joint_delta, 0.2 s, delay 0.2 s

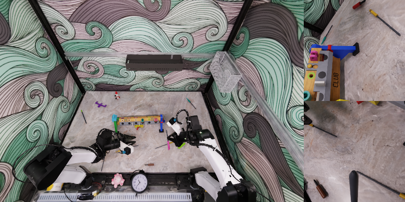R joints 10 58 42 -47 -39 -21, 206 -162 163, 25 68 -69, 70 -62 -35, 4. L joints -32 79 13 44 33 70, 218 52 108, 35 -88 -32, -60 5 -80, 31. Camera -134 -53 896, 65 -1 -76, 0 -100 1

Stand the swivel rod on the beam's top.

R533565466704432354496 L501494495510507499501
